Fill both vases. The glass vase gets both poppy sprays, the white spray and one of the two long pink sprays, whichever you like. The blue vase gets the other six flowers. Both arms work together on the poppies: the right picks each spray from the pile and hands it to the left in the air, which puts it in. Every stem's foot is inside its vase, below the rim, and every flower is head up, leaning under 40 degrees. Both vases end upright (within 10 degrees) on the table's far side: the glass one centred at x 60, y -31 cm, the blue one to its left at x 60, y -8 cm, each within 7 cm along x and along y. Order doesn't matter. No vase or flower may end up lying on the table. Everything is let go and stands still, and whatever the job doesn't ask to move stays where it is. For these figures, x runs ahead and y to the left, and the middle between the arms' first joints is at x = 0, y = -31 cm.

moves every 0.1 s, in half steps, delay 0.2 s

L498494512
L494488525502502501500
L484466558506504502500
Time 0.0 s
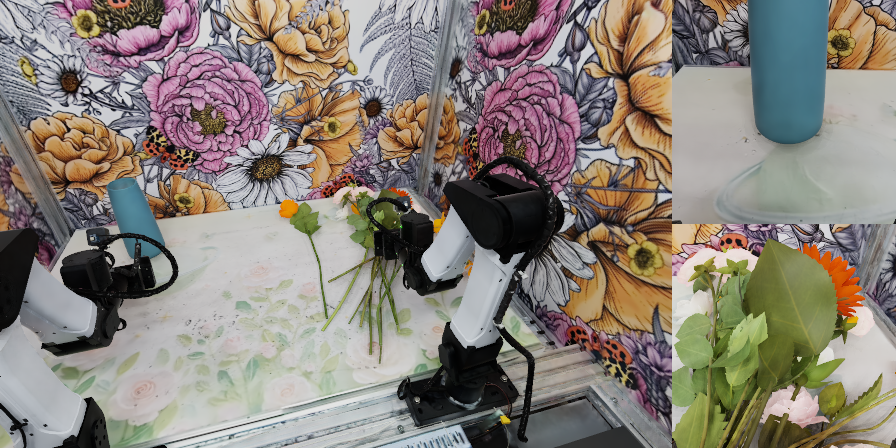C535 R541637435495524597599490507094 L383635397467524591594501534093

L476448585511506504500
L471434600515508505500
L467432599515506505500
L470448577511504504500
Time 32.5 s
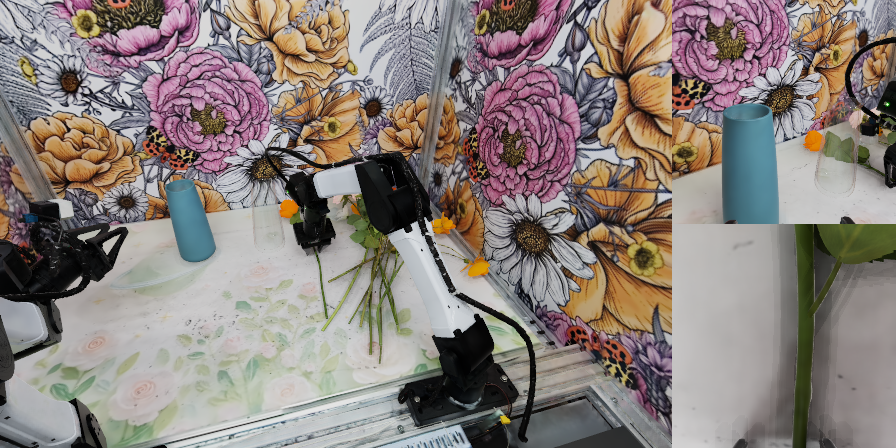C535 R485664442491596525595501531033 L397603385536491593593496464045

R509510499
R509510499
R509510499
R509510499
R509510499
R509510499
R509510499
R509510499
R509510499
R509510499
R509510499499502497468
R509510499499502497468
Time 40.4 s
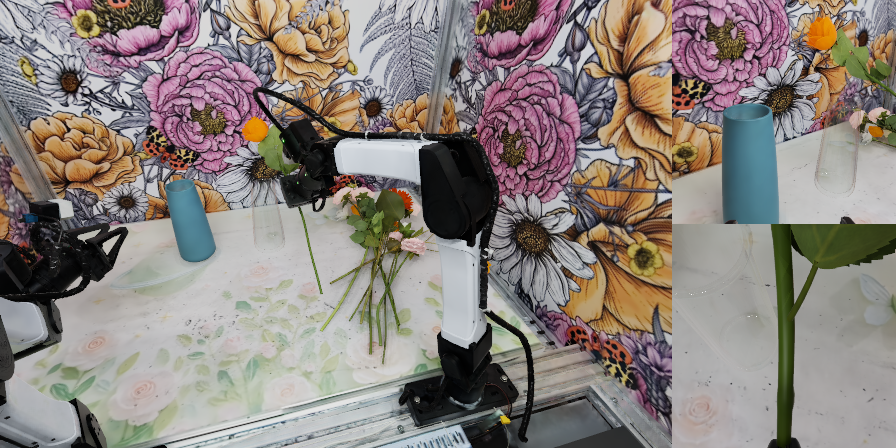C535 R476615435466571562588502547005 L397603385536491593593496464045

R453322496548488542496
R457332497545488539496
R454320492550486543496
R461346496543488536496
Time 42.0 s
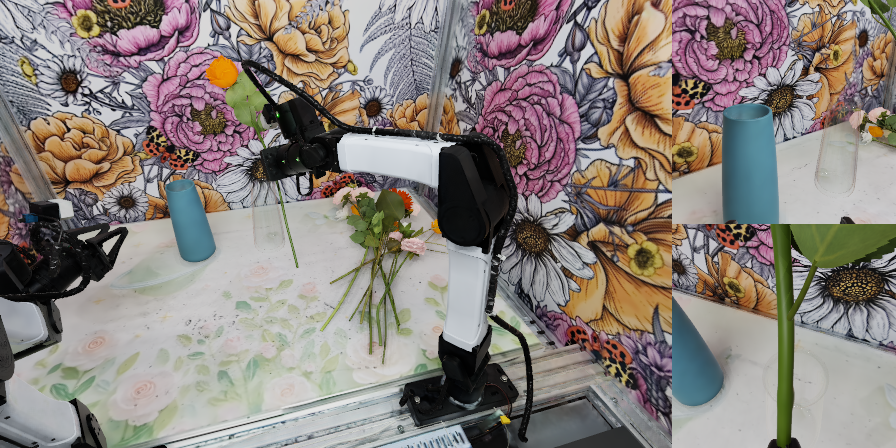C535 R462590434445542572580502560005 L397603385536491593593496464045

R467332484541490542496
R472336483540490540496
R480350483534492538496
R459334485543488543496
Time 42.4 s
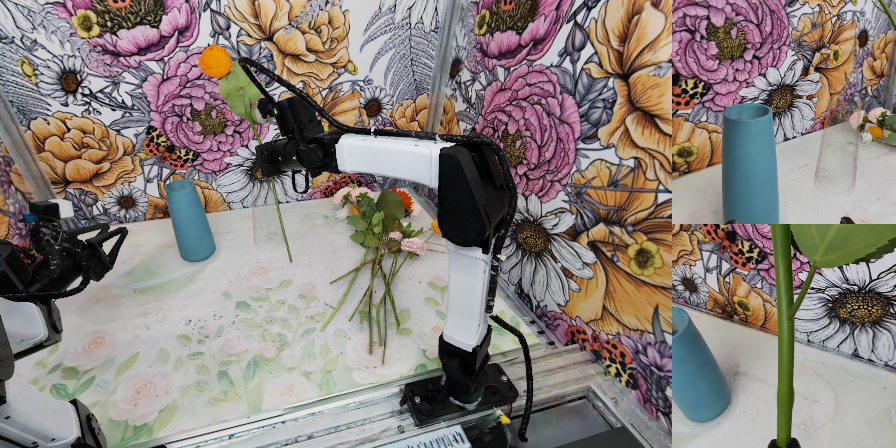C535 R459586433442535573579501562005 L397603385536491593593496464045

R460338486541488542496
R465344485540490540496
R448336484547486544496
R454346486541488542496
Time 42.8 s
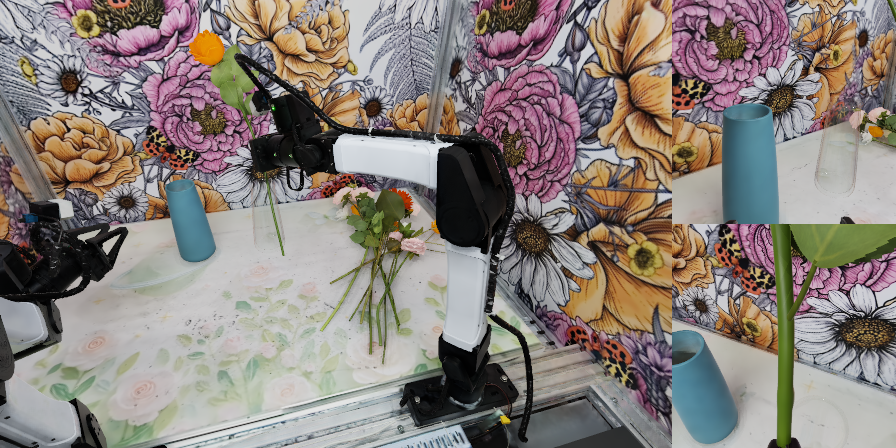C535 R456581433439528574577500564005 L397603385536491593593496464045

R461356484538488539496
R450344478545484543496
R460344479541486542496
R467350477538486541496
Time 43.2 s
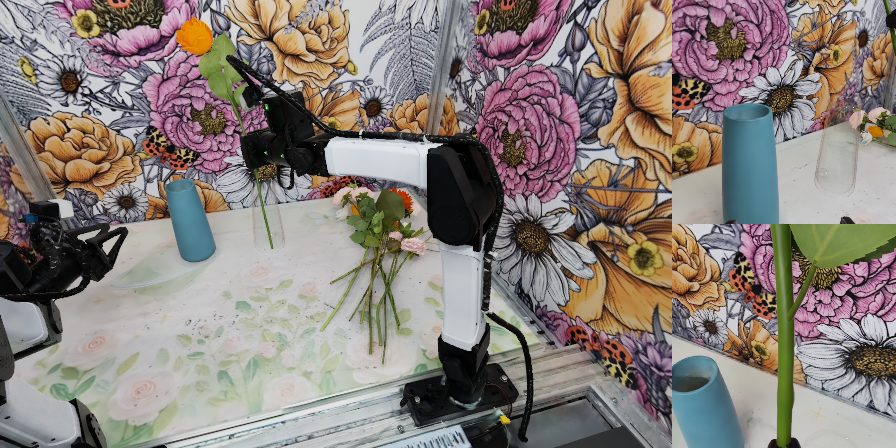C535 R450577434435519574575499566005 L397603385536491593593496464045

R454340473545482543496
R462344474543484543496
R469352472538486539496
R456346467545482543496
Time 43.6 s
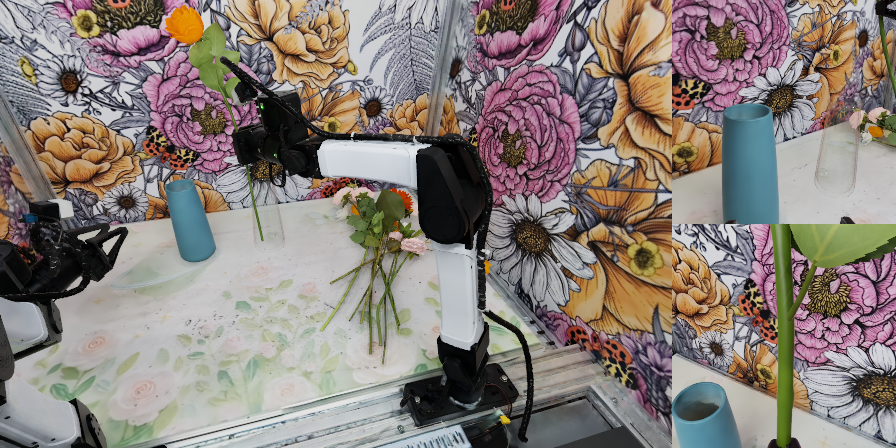C535 R445573435432510573573497568005 L397603385536491593593496464045

R466346469541484542496
R474352469538486541496
R463348464543482543496
R471348464542484540496
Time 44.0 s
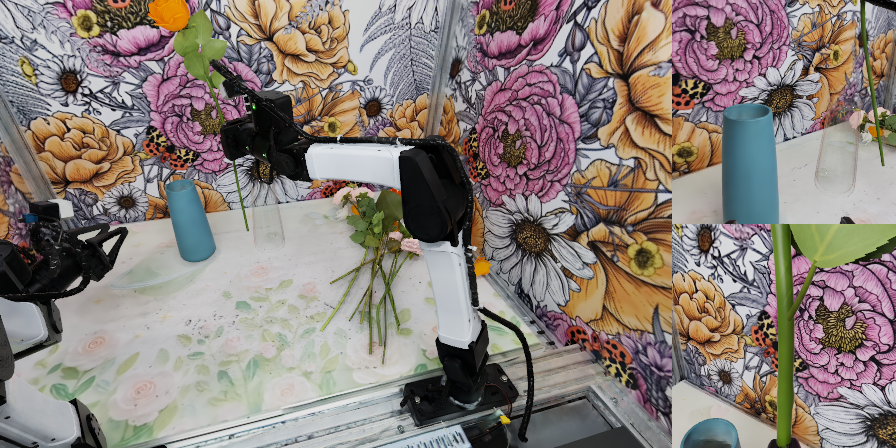C535 R438569436429500571571495571005 L397603385536491593593496464045

R478354462538484539496
R473356460540482540496
R481356461538484539496
R466350462544482541496
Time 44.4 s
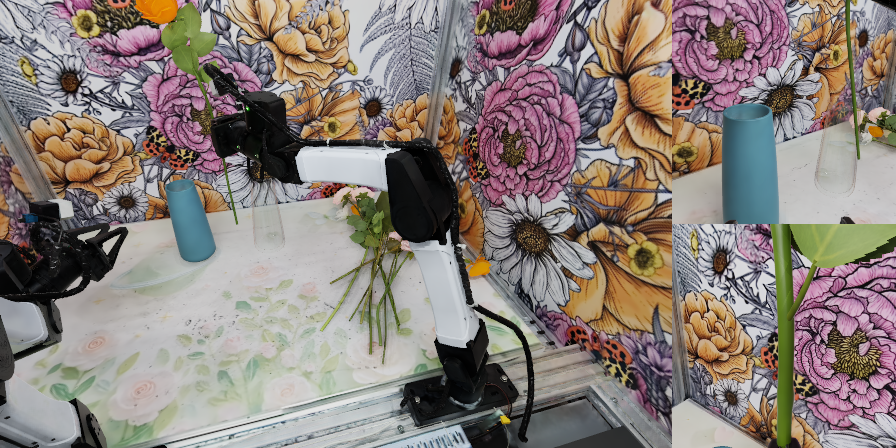C535 R433566436427492568568493573005 L397603385536491593593496464045

R465356458544482541496
R476358457539484537496
R493370454534486533496
R498368453532486533496
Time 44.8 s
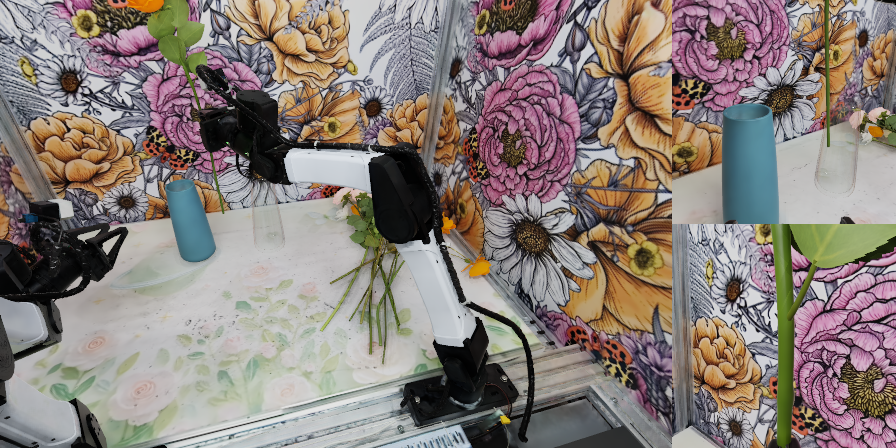C535 R426561437425482563565491575005 L397603385536491593593496464045

R492360458535486536496
R488362459534486538496
R488376457533486535496
R493384456530488532496
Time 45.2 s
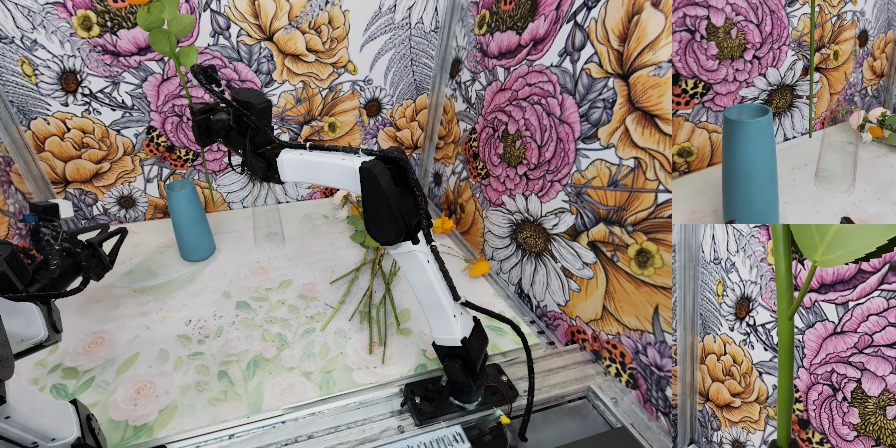C535 R422557438424476560564489576005 L397603385536491593593496464045

R498386453529488530496
R500378454530488532496
R499374456529490534496
R503380455528490532496
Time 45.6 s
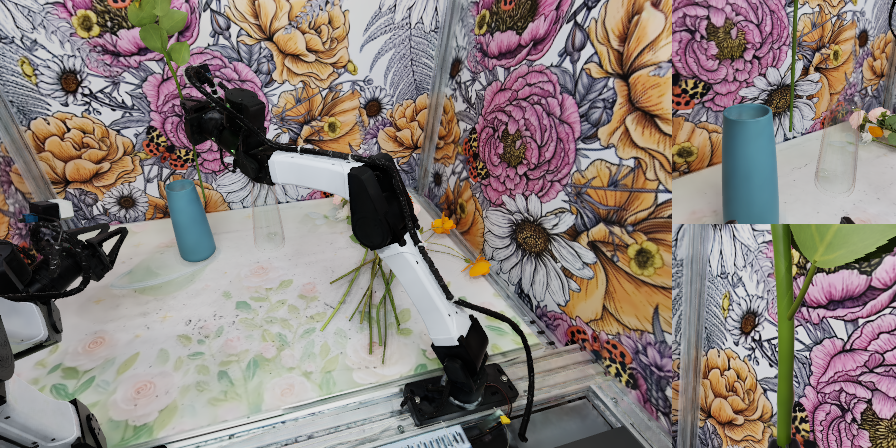C535 R418556438423471557562488577005 L397603385536491593593496464045

R510394453525490529496
R515404452521490525496
R519404453521492525496
R518404455520492525496
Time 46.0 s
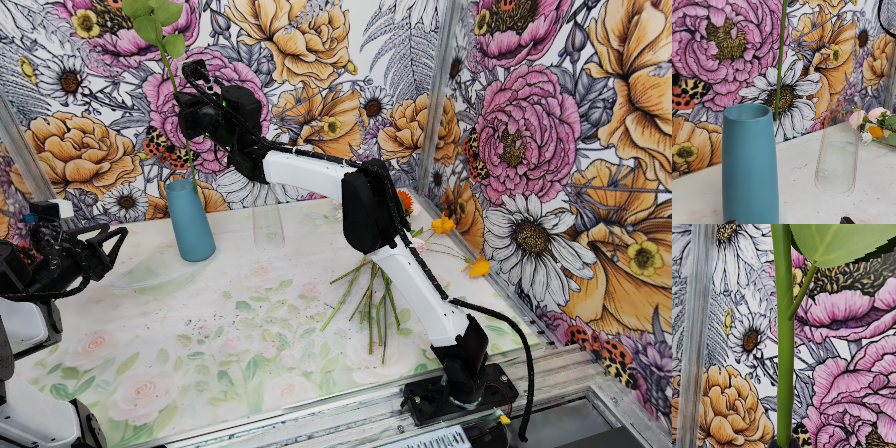C535 R416552438424466555562487577005 L397603385536491593593496464045

R519404453520492525496
R519408458520492525496
R519422466516494522496
R520436475513496519496
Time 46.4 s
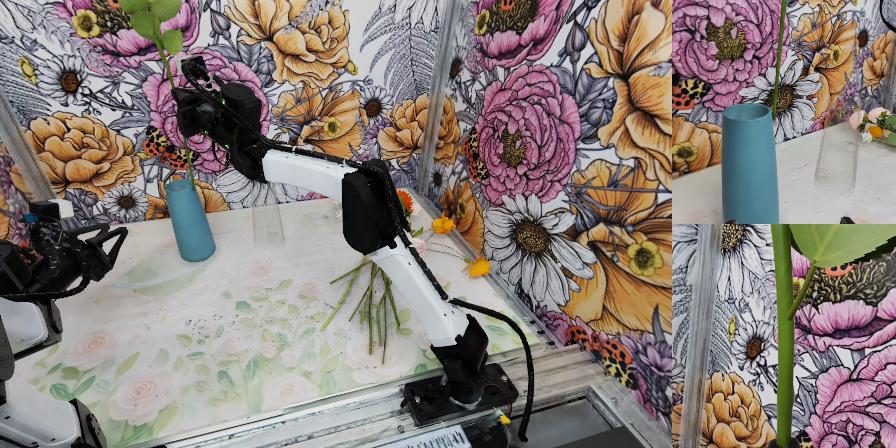C535 R416549436424463553561486578005 L397603385536491593593496464045

R517452484509500513496
R515470492504500508496
R511482497
R509488499
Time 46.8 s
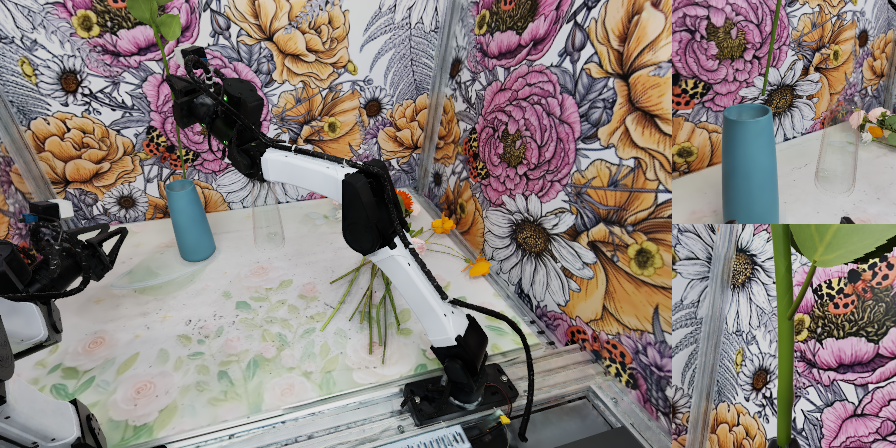C535 R417542433426454549560486579005 L397603385536491593593496464045

R506490500
R506492500
R506494500
R504496501
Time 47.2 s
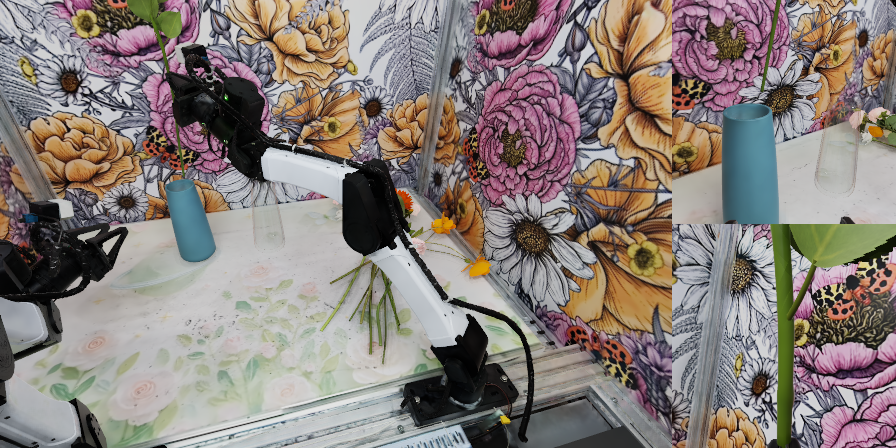C535 R417541433426453548560486579005 L397603385536491593593496464045

hold
R496512505
R494516506
R494514505
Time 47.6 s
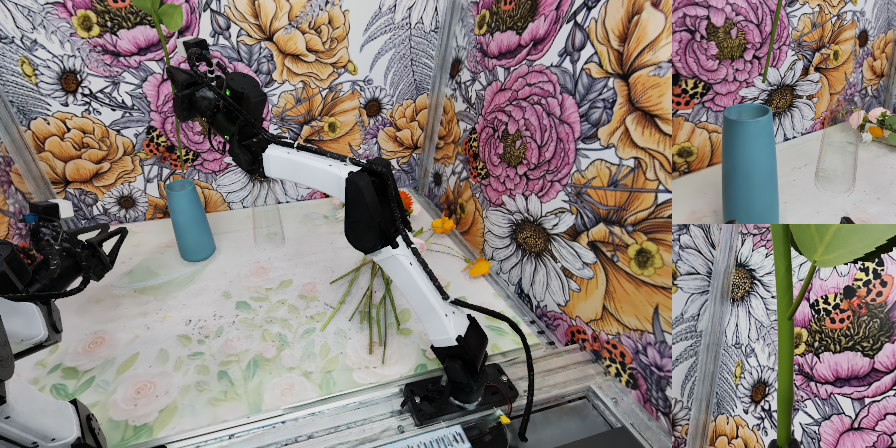C535 R418539432427452548560486579005 L397603385536491593593496464045

R496512505
R497510503
R497510503
R493510502
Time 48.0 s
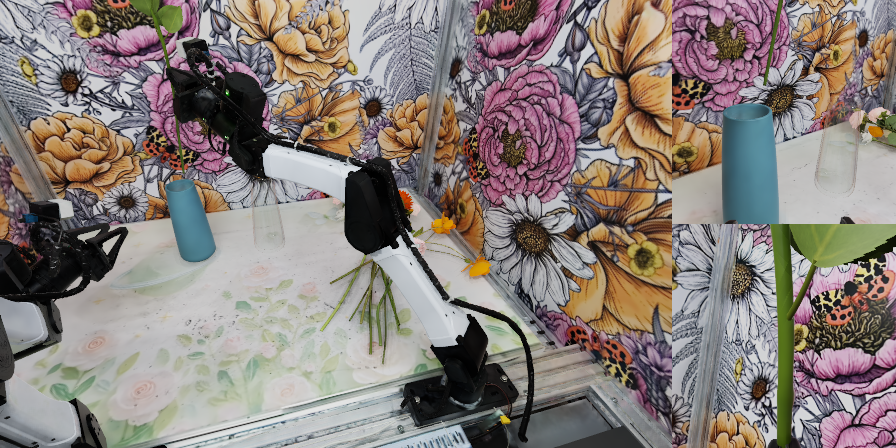C535 R418539432426453548560486579005 L397603385536491593593496464045

R491512503500500500496
R486520504502500501496
R482528505
R477544506503500503496
R472564510
R462594515501500498496
R454620521496500492496
R448632526491500487496
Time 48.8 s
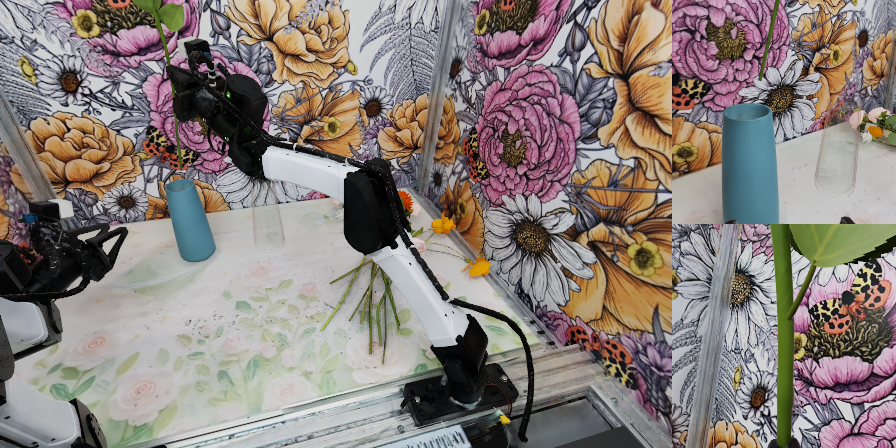C535 R418539432428449547561487578005 L397603385536491593593496464045

R447632528490500484496
R447628528488500484496
R449626528486500483496
R457604522490500486496
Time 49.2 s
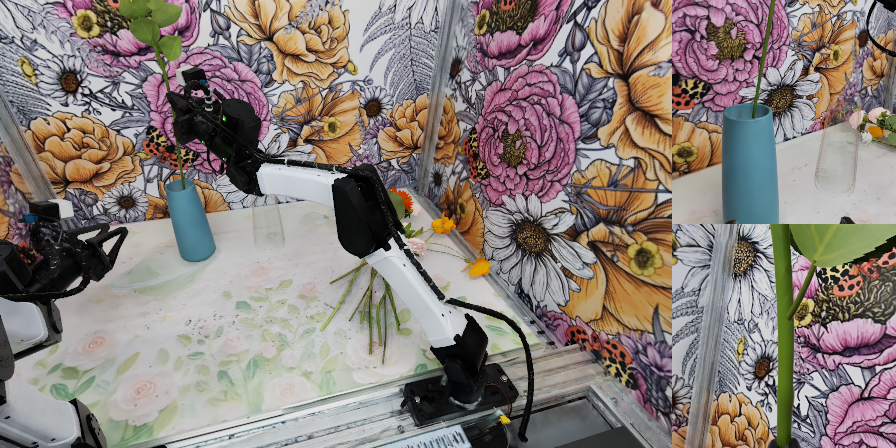C535 R413553435425455549560486579005 L397603385536491593593496464045

R457602524488500486496
R459600525486500485496
R465582519489500488496
R464594520486500483496
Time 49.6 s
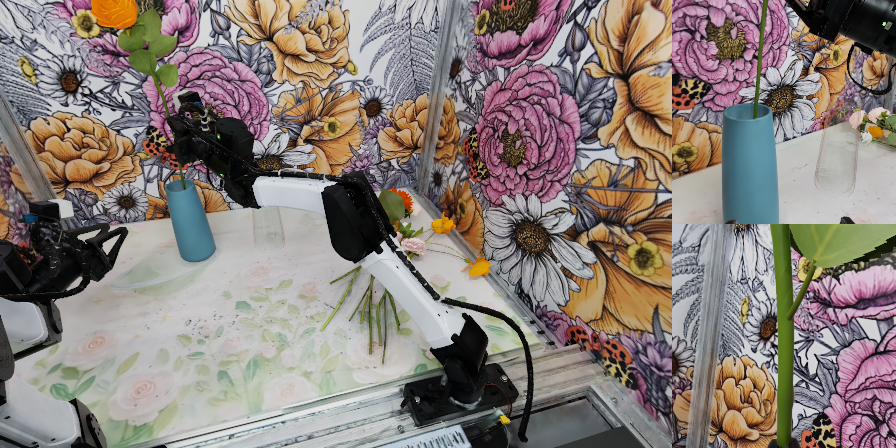C535 R408566438422463551559486580005 L397603385536491593593496464045

R462606522485500481496
R467590519488500486496
R469600518484500483496
R470602516484500483496
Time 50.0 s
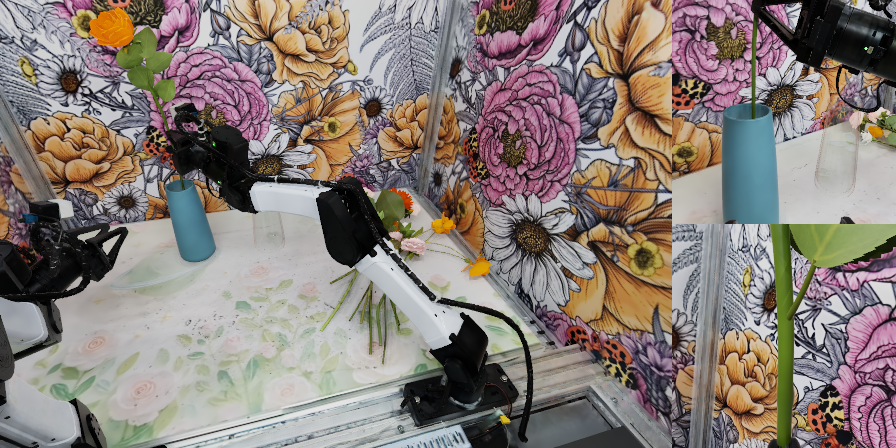C535 R405575441420470552558487581005 L397603385536491593593496464045

R475584513488500486496
R477582512488500486496
R480578511490500486496
R481574509489500488496
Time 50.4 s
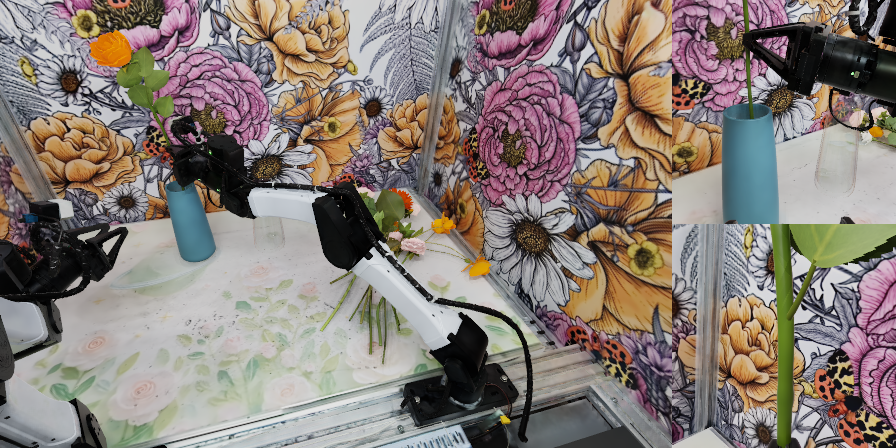C535 R402585442418479554557488582005 L397603385536491593593496464045

R483568507490500491496
R483564507492500491496
R486560506494500492496
R486558506494500492496
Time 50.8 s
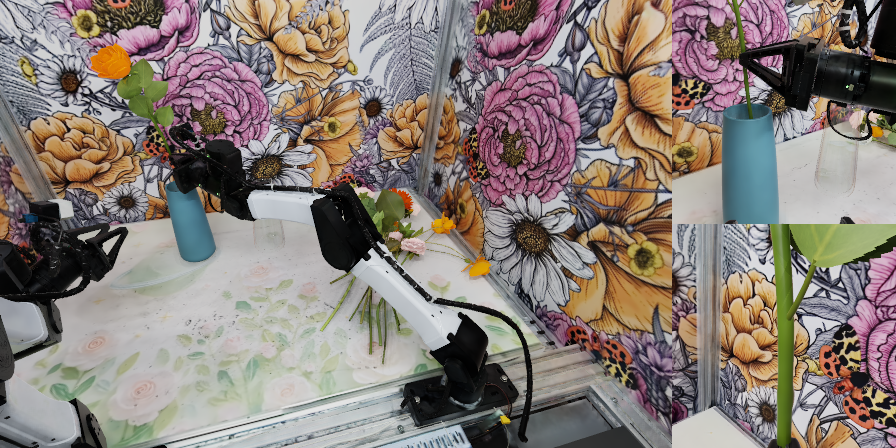C535 R401591443417486554556489582005 L397603385536491593593496464045

R486556506494500492496
R486556506494500494496
R486554506495500494496
R486552506495500494496
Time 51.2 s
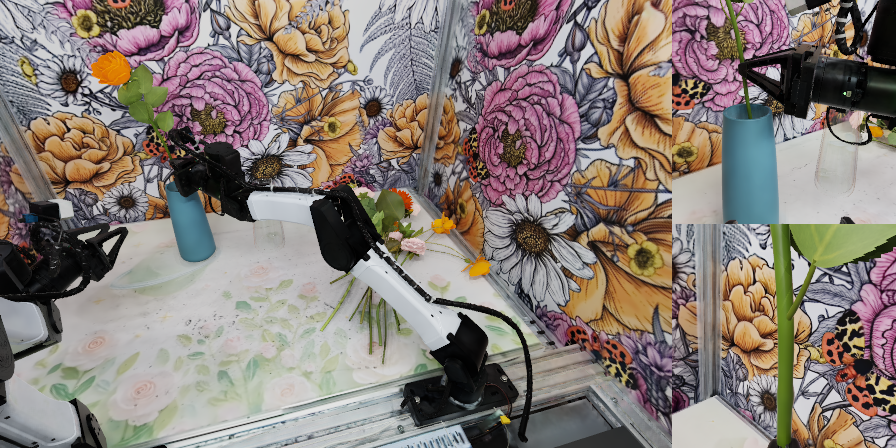C535 R401594444417489555556489582005 L397603385536491593593496464045

R488544505
R488538505
R491534503
R491532503
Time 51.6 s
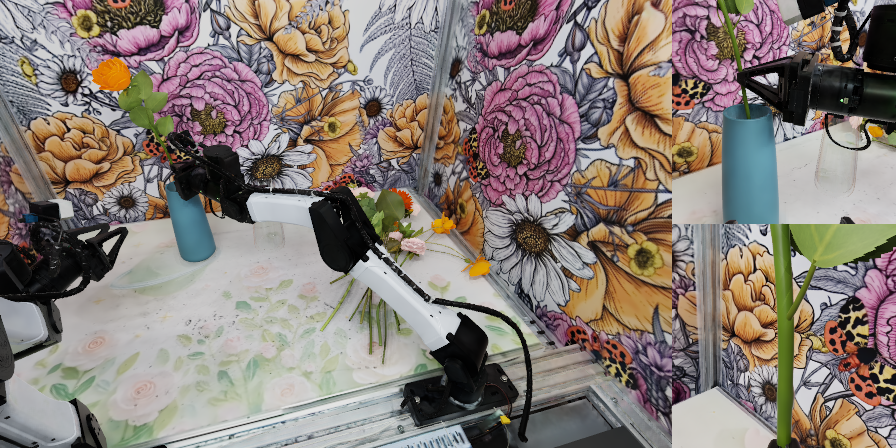C535 R400597444417492555555489583005 L397603385536491593593496464045

R491532503
R491532503
R491530503
R493520502
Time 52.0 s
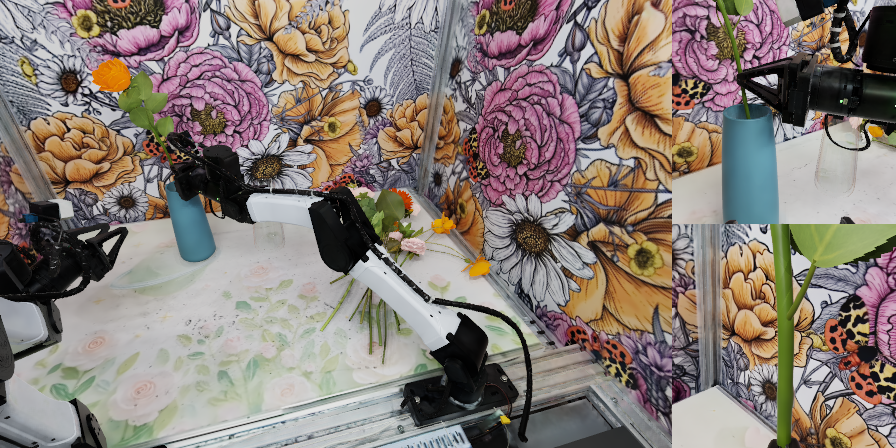C535 R400597444417492555555489583005 L397603385536491593593496464045

R496504499
hold
hold
R499500497501500503520
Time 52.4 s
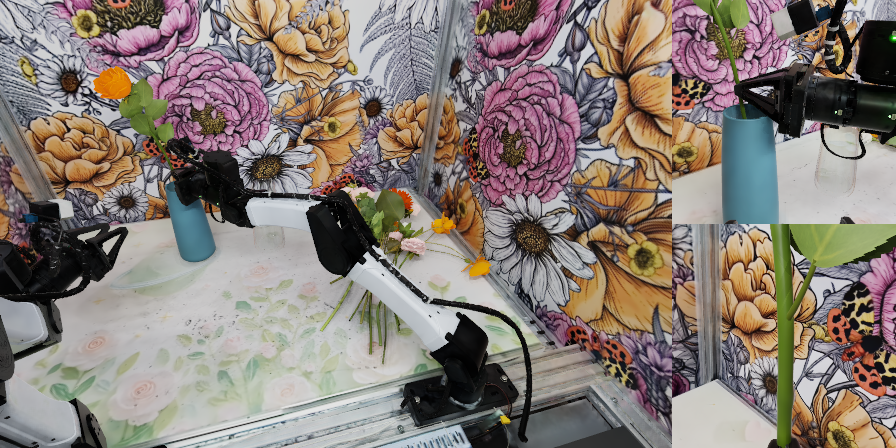C535 R399601444417493555555489583005 L397603385536491593593496464045

R498500499502500501520
R500500500502500501516
hold
hold
hold
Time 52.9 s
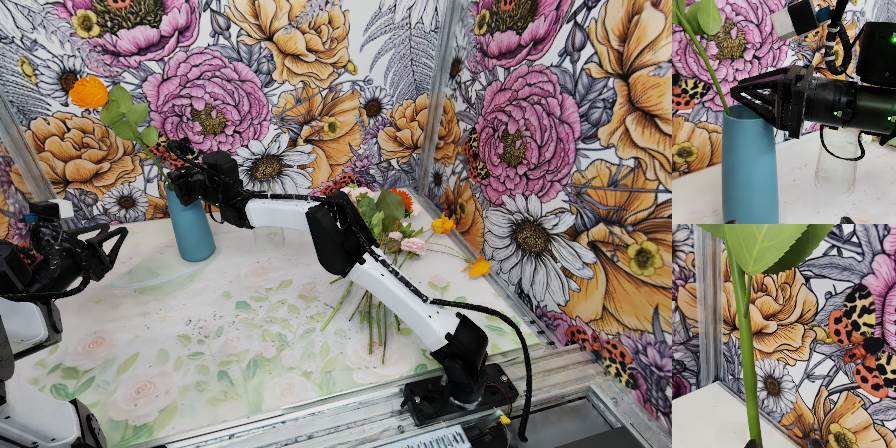C535 R399601444417492555555489583024 L397603385536491593593496464045

hold
hold
R507494498502500501500
R512488495503500503500
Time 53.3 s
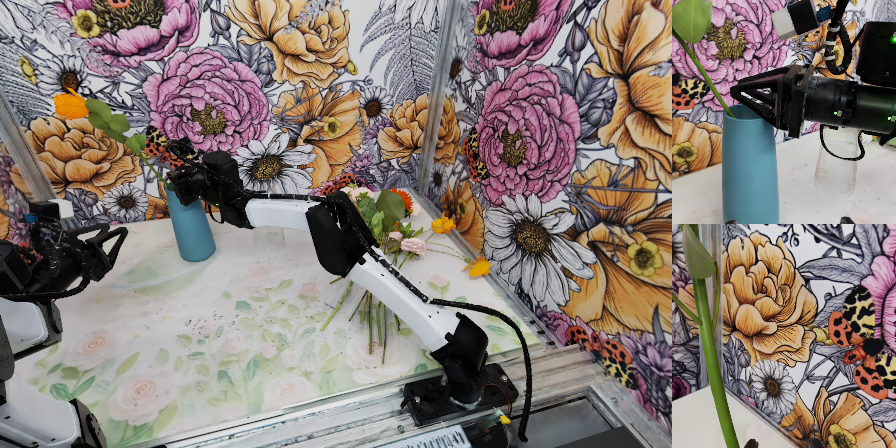C535 R399600444417492555555489583024 L397603385536491593593496464045

R524482484
R536474478501500503500
R552468468
R564456461499502502500
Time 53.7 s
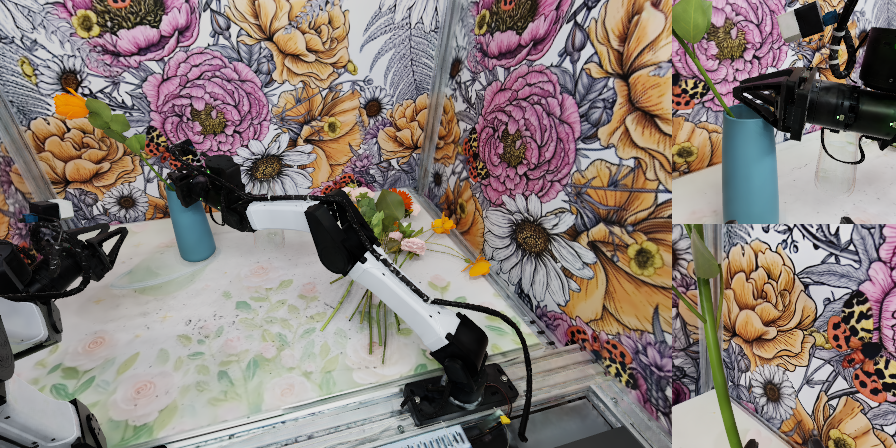C535 R400601443417489554555489583024 L397603385536491593593496464045

R579452461497506503500 L501506509499494502540
R591444463496510505500 L504510520497490501540
R575436473499510510500 L504512520497488501529
R579438482495514511500 L514518529495488503509
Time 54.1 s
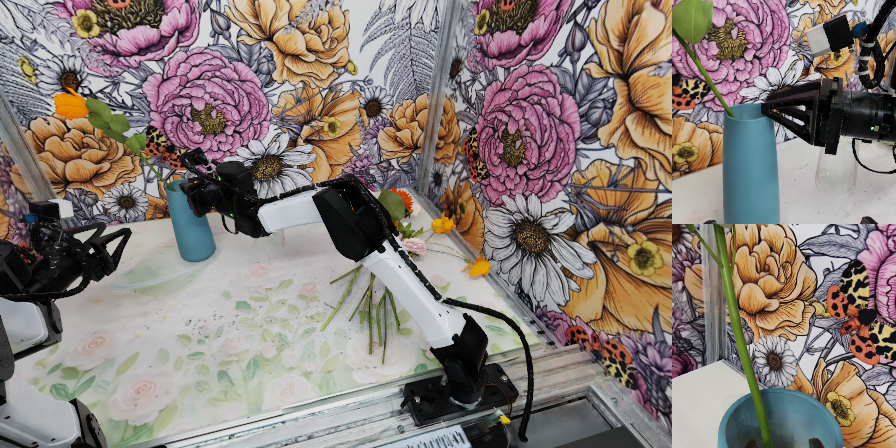C535 R409606438417497555555490583024 L397603386535491593593496465074

R585452490491518510500 L520524538493486502505
R599474493484522504500 L528528544492484504500
R604480496480526502500 L535532550492484504500
R605480499480528502500 L538532554492484504500
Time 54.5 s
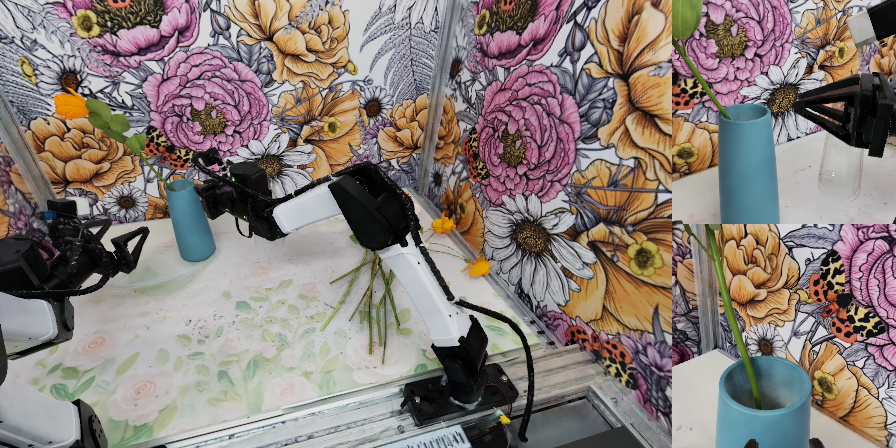C535 R420605434420500560560493580024 L401604390533492594594497467092

R608488504479528502500 L541530557492484504500
R591490509481524500500 L528516546494484505500
R593498510479526500500 L526510550498484506500
R596504507478526497500 L532508554498486506500
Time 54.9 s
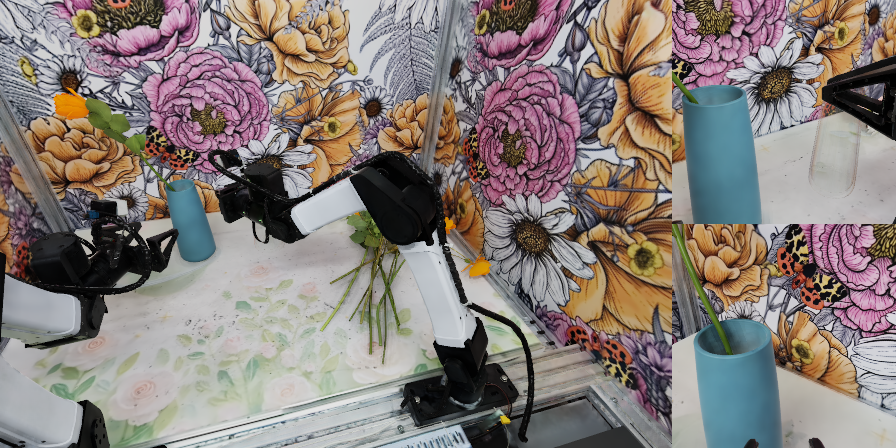C535 R433606432427508568568499574024 L411611397531498595595496469092

R608512502476528495500 L542516559496486505500
R591502503480524496500 L533506548499488504500
R593502504480524498500 L533504548501488504500
R596508500478526497500 L539506552501488504500
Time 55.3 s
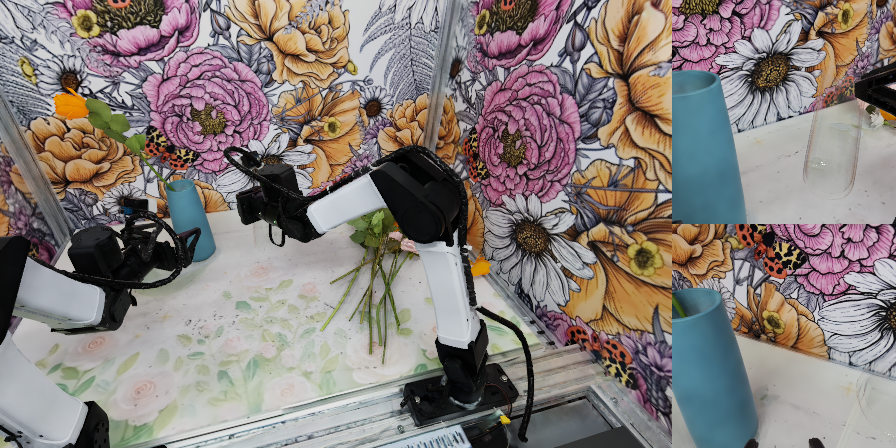C535 R445610432435517574575504566024 L419615404529503596596496471092

R610518496475528494500 L551514560498490506500
R593512497480524496500 L542506546501492504500
R593510497480524496500 L538504545501492504500
R597516496477524493500 L544508549499492504500
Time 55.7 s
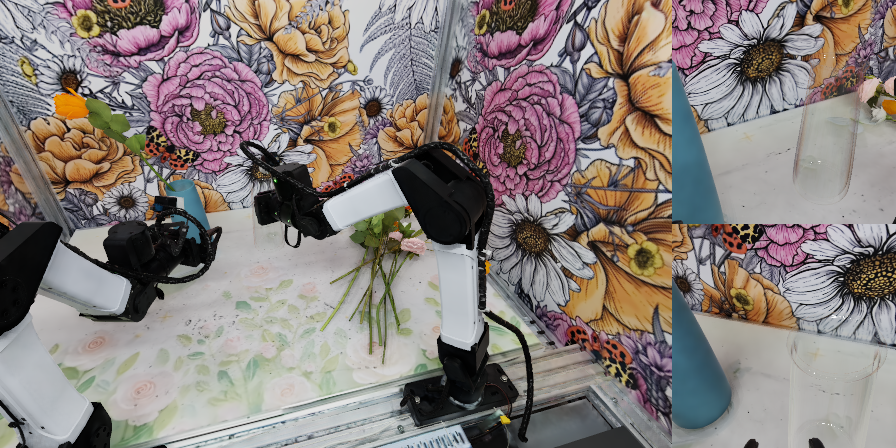C535 R457612432443526578582508557024 L428620411528507596596496473092

R608522496473526492500 L554514556499492504500
R593516497479522494500 L549514544497494503500
R594518500477524493500 L542516540497494503500
R598524501475524492500 L540514540497494503500
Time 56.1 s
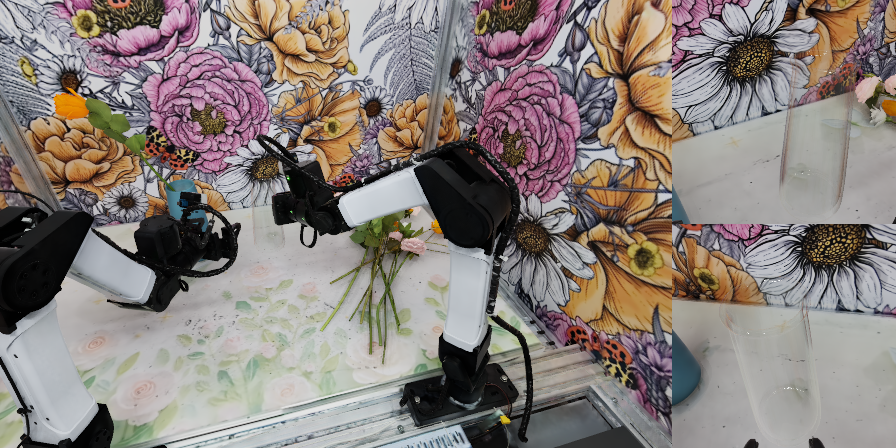C535 R469615433452535581588511547024 L436622417527509596596497473092

R606528501471526491500 L545516545497496503500
R613526508471528491500 L544514534
R609526513469528491500 L536512526497500503500
R599526512469526492500 L527506521
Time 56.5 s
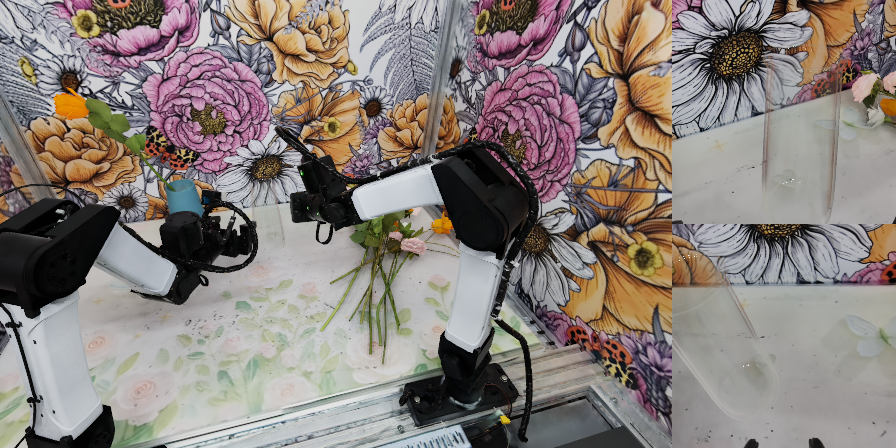C535 R481618435462545581592513536024 L444625423526510596597498474092

R595518517469526492500 L516504515
R588508521470524495500 L511504512
R581506521471522497500 L506504506
R584518520468522494500 L506504506
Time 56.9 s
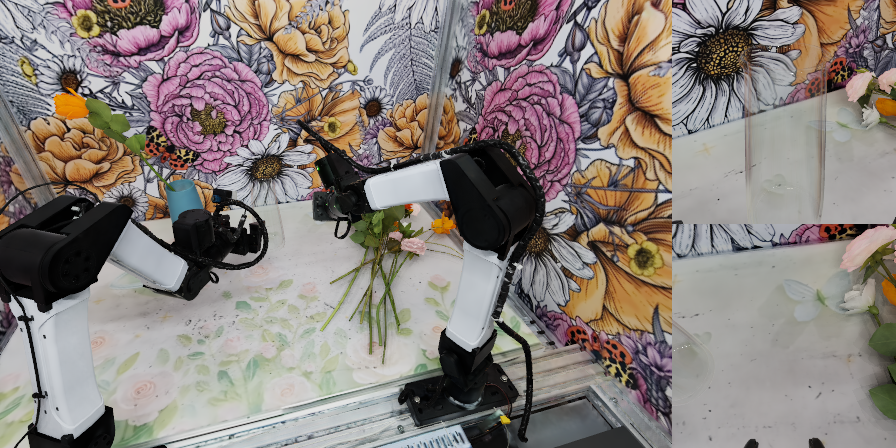C535 R497623439477558578597511520024 L447625425526511596596498474092

R587532516464522493500 L506502506
R583534515464522493500 L506502506
R586532514464524493500 L506502506
R586528514464524493500 L503502503
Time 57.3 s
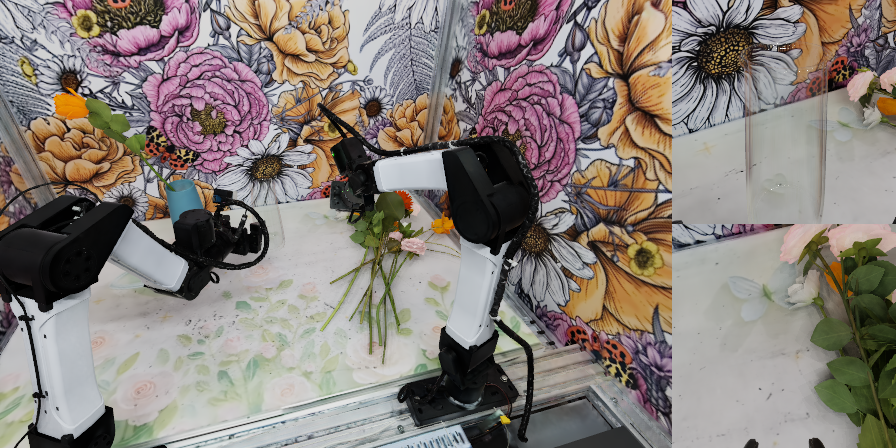C535 R509625446488567573599511506024 L447626426526511596597499474092

R582526511466522494500
R584526511466524494500
R585526509464524493500
R581524510466524494500
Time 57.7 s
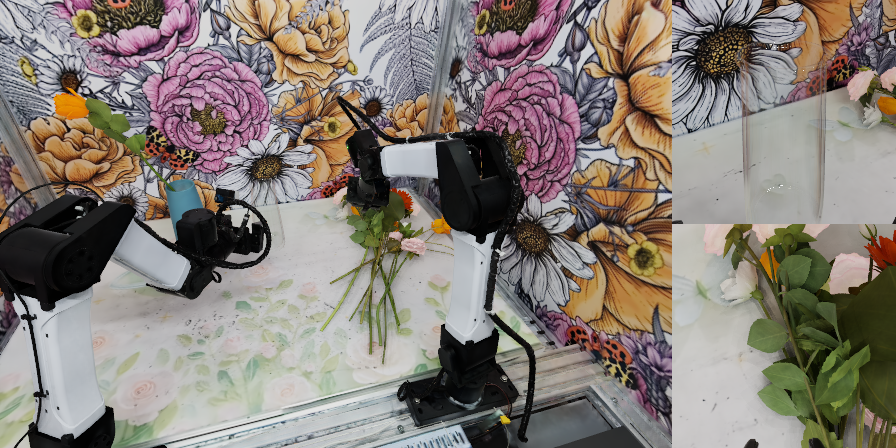C535 R522628451499577564599508492024 L448626426526512596597499474092

R557518497474516496500
R549514490476514497500
R543510490480512498500
R542506500482512499500
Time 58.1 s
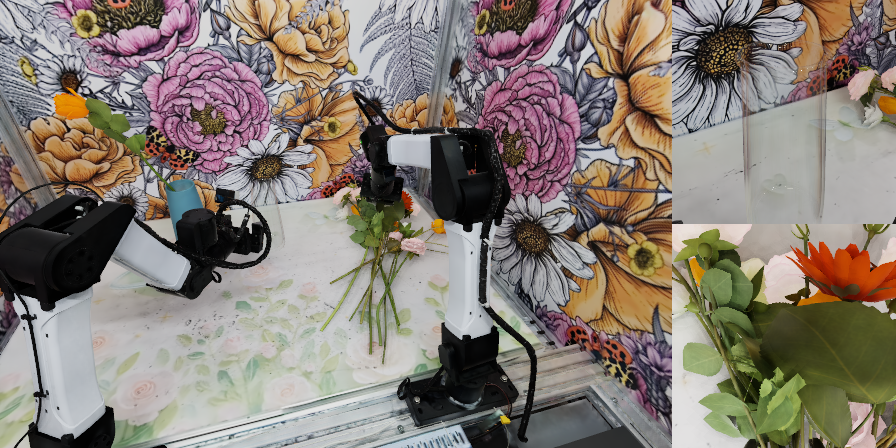C535 R533632456508583555598503480024 L448626426525512596597499474092

R542508500484512499500
R537508495484510499500
R527506494485508500500
R523502494489506501500
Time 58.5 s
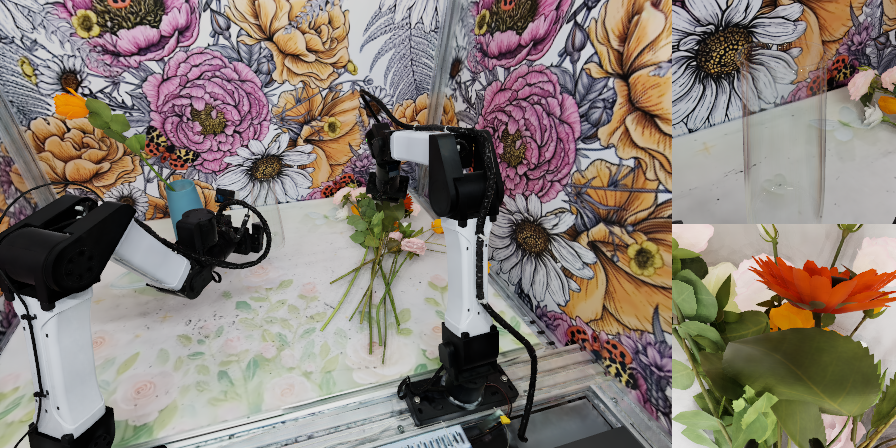C535 R537633459512586550597501475024 L448626426525512596597499474092

R520500496492506500500
R522500496494506500500
R521498498494506500500
R518498495494506500500
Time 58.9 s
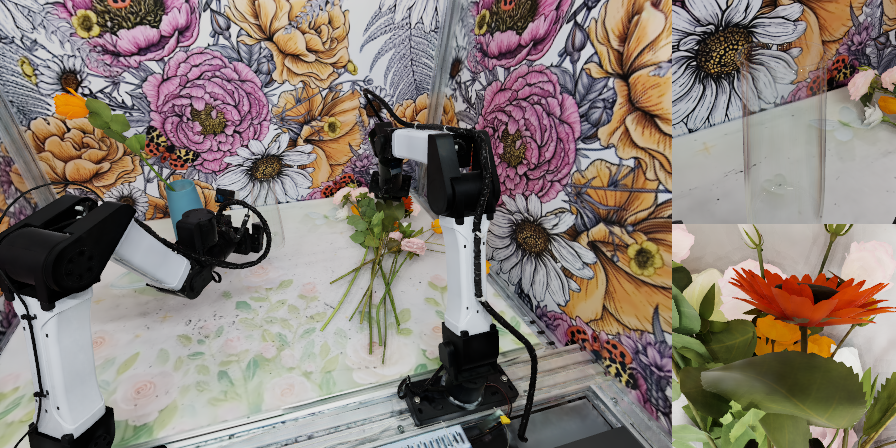C535 R539633461513587548596500473024 L448626426525512596597499474092

R517498493494506500500
R514498488494504500500
R513500485492504500500
R512500487492504500500
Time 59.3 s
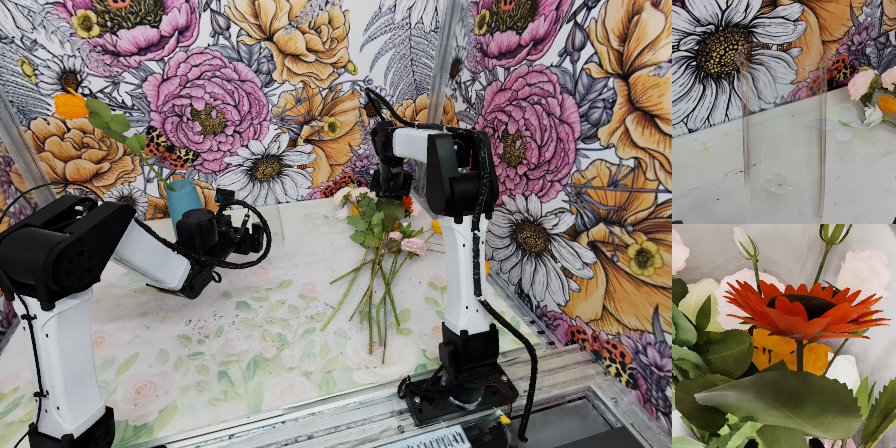C535 R540633462513587548596501472024 L448626426525512596597499474092

R512500487494504500500
R512500489494504500500
R507500490
R502498492
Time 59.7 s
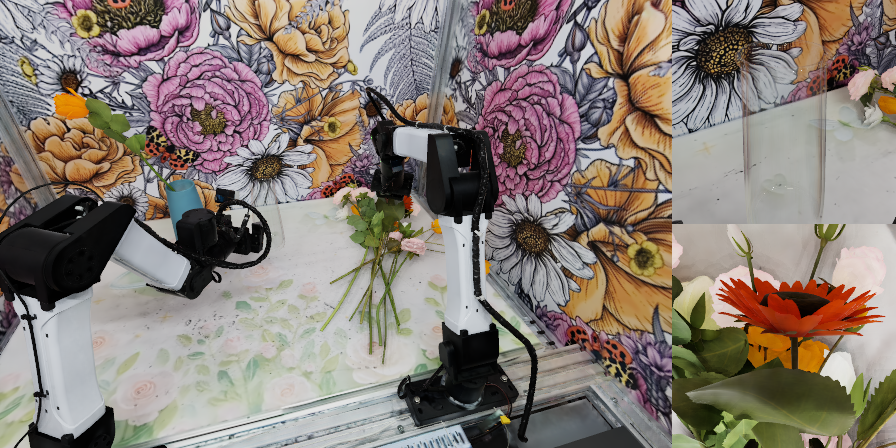C535 R541633461514587546596500471024 L448626426525512596597499474092

hold
hold
R497496501
R497496503
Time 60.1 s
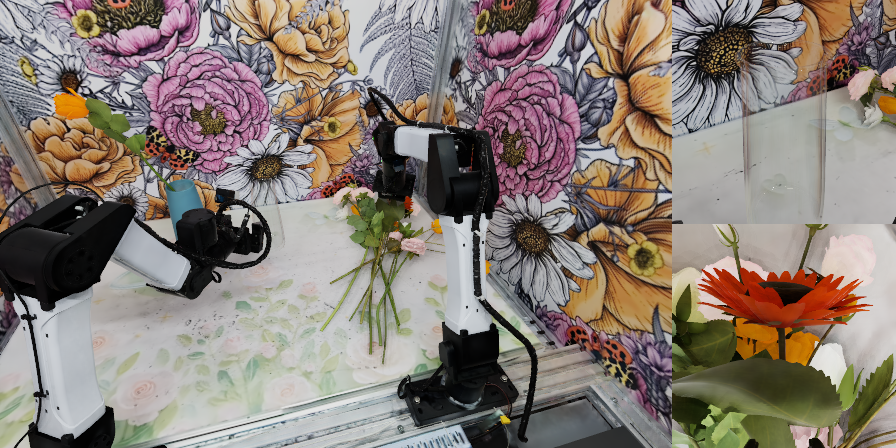C535 R542634460515589544595499470024 L448626426525512596597499474092

R497496503
hold
hold
hold
hold
